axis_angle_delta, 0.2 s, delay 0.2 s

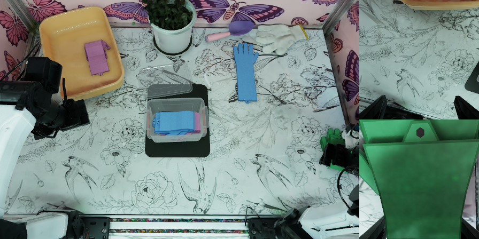R 195 -499 14, 0 1 -100, -31 -95 -1, 85. L 269 305 174, 15 5 -99, 34 -94 0, 91. Camera 5 5 864, 38 0 -93, 0 -100 1

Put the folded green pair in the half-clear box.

right position: 0.1 -0.1 -0.3; rotation: -0.11 0.04 0.99 0.4; gripper: 5.1
left rotation: -0.83 -0.53 0.15 0.1
